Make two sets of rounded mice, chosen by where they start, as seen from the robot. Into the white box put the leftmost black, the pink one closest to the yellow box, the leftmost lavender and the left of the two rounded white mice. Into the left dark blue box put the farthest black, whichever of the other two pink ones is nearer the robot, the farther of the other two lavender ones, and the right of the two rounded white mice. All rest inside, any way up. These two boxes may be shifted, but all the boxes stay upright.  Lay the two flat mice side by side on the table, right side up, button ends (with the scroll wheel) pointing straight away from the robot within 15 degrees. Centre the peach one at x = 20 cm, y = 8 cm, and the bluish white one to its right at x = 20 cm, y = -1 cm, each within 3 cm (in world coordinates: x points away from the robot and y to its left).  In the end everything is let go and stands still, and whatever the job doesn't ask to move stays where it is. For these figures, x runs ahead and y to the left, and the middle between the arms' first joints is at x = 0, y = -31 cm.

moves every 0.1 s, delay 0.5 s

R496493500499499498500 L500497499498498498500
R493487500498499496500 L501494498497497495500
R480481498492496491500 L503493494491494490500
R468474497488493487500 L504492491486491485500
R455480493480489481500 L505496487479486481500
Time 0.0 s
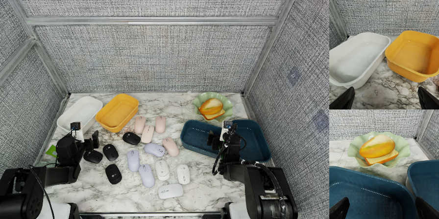C550 R570697376508538592600500491093 L408695375499531595600499502093

R450494486472487477500 L505505480473482479500
R444514479463483473495 L505516473466477477500
R442526474457480470495 L503522467462473476500
R439530471456475471500 L502526461458466477500
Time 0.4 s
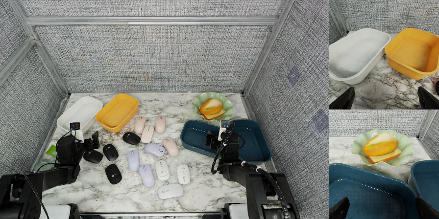C550 R566694375506541591600496495093 L409694374498536593600495504093

R437526467456471473500 L502528456455461479500
R438519464459468476500 L503528452454455482500
R437514464461465480500 L502524447454450485500
R437515463463463484500 L499523447459449491500
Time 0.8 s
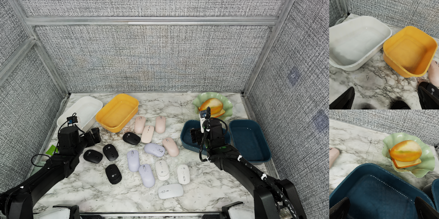C550 R544686375497558581596480518089 L412690372495555584595477520093

R438516463463461488500 L497523448463451496500
R446524465467464492500 L493525455472462500500
R453530467471467495500 L491522464480473502500
R472532470478477496500 L492511476488484503500
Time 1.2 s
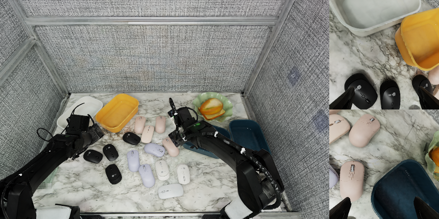C550 R520691371493585552579473555088 L416694365489584553576473559093

R484529476484484497500 L493504484493491503500
R494516483490491498500 L494502488495495503500
R497506490494494499500 L494501490495497503500
R498502492496496500500 L495501491495497504500
